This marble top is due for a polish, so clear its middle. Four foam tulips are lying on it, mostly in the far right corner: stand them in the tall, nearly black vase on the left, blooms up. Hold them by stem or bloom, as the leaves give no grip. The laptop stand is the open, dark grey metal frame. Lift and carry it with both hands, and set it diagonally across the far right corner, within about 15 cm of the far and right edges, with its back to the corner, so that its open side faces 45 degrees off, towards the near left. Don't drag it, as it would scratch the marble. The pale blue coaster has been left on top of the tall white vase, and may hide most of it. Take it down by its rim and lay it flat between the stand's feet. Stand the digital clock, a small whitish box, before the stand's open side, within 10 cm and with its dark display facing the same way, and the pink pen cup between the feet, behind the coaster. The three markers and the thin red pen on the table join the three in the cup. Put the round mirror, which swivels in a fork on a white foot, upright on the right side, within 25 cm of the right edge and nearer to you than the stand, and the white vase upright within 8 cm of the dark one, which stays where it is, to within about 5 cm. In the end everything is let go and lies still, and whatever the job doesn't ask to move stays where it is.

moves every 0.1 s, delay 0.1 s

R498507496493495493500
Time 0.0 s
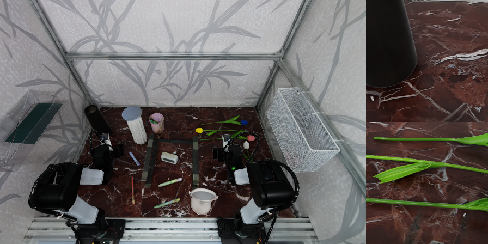C551 R553707375497547588599493507094 L400701375481539590598508517094

R496513492486491486500
R491504494481483477488
R486489498480476472488
R482476502480470470484
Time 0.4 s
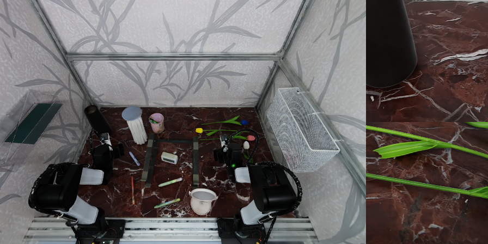C551 R553708374498558581597481516086 L400701375481539590598508517094

R479475500477467469490
R479479496475465469484
R479481493474463470489
R479483491474462472485
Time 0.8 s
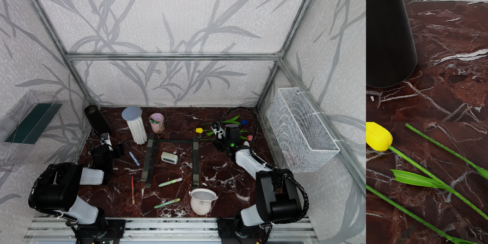C551 R548693381494569573578458546066 L400701375481539590598508517094

R480487489472461473490
R480486488472460475492
R480483487473459477500
R481482488475461481500
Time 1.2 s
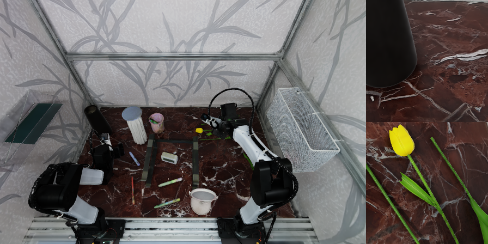C551 R543681386492582557545452576052 L400701375481539590598508517094

R483483487476464484500
R485489492480470488500
R488493497483475491500
R495508496487485495500
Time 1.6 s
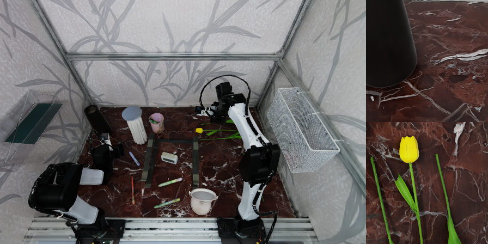C551 R539670392490589544511457589051 L400701375481539590598508517094

R501519496490493499500
R503522489491498500500
R500516491493499501500
R500510493495499501500
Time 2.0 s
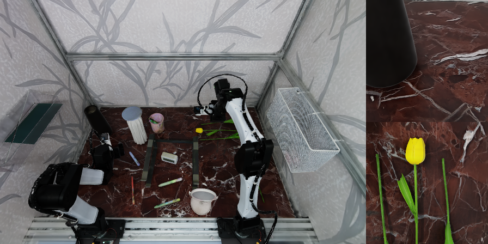C551 R539672394489592539502461592051 L400701375481539590598508517094

R499507494496499501500
R499507494496499501500
R499507494496499501500
R500507495496499501500
R500506495496499501500
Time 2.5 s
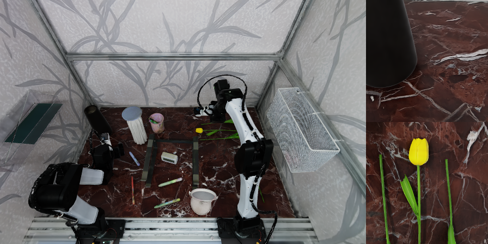C551 R539672393489592538502462593051 L400701375481539590598508517094

R501505496497500501500
R500504497
R499504498
R500502499
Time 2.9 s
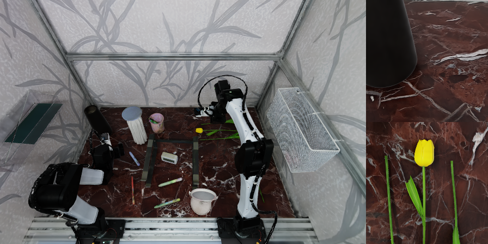C551 R539673392488593536502464593051 L400701374481539590598508517094

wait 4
R502504506502499500500 L509494501502505496500
R504508512504497500500 L518487502504510491500
R513522520505497500495 L531465502511517485491
R521532528507496500495 L540442503517522480491
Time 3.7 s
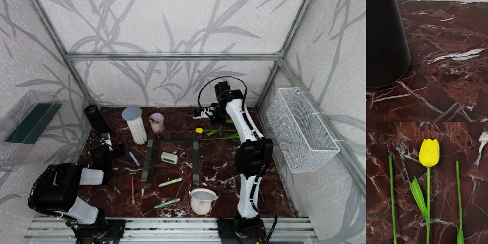C551 R539675392488593534502466594051 L401701375484539591599506515094

R531547532507497500494 L545424502522527477486
R536555535508497500500 L547419500524529477491
R536557534507497500494 L549418499524532479487
R535555534507497500500 L550413499525534480491
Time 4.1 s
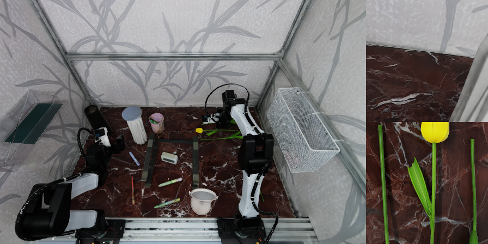C551 R551694397488594532501468595043 L413682376514519597598482489075

R530546531507498500500 L550405498527537483486
R526539527506498500500 L551401495528539485490
R519530523506499500500 L552404491528541488485
R514525521505499500500 L553412489526543491490
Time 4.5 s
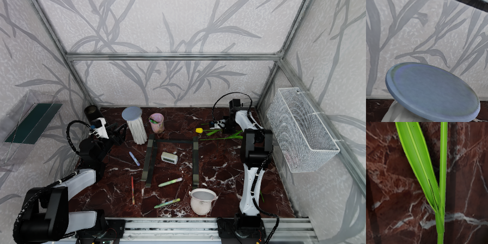C551 R561711402488594532502468595040 L424662378541496591587471459060

R506518517505499500500 L554425489522544497491
R501514514504500500500 L554430488521545501500
R498508513504500500500 L553434489521543506500
R497507512504500500500 L553439491520542509500
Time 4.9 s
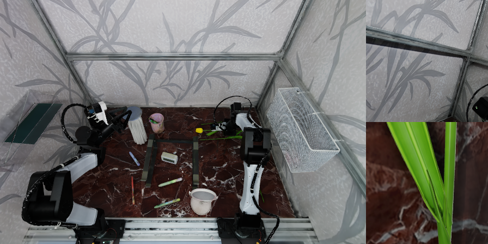C551 R565720406488594533502467594040 L440636381575472560557480420046

R497509509 L543451494517532509500
R498512507 L533462497513523508500
R499514504 L518479498507512505500
R499515501499500500500 L508489500504505502500
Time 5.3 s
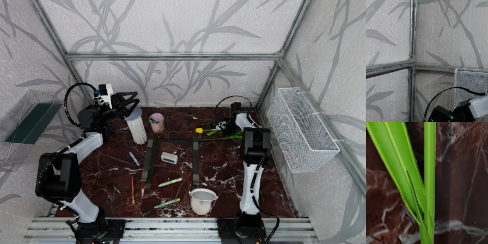C551 R565720408488593536502464593040 L452621383590469530532499405046

R499515499 L503497501
R499515498 L502499502
R499515498498500500480 L502499503
R499515498498500500480 L502499502
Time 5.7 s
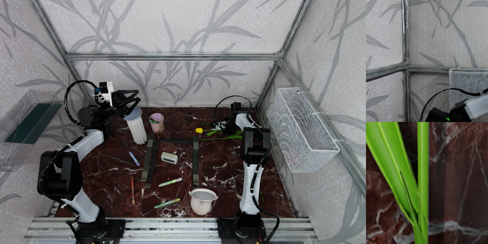C551 R565720409488592537502463593040 L454618382592470526528504404046

R498514498498500500490 L502499502
R498512499 L502499502
R499512498 L502498502
R500512497 L501499502
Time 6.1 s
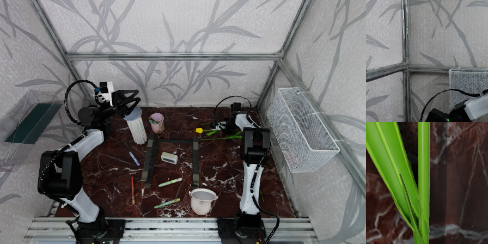C551 R564721409488592537502463593021 L454618383592470525528504404046

R501512497497500499480
R501512496497500499480
R501509497497500499493
R501508497
